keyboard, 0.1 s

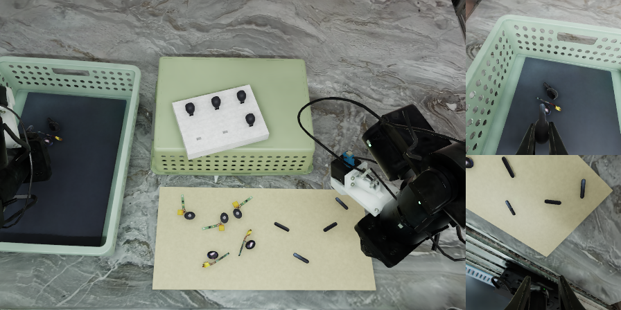R 238 593 155, -3 100 -4, 81 5 59, 30. L -294 630 323, -8 62 78, 99 -3 13, 14. Camera 712, 5 90 44, 100 -6 0

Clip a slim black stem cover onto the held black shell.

L> d1 w2 x14
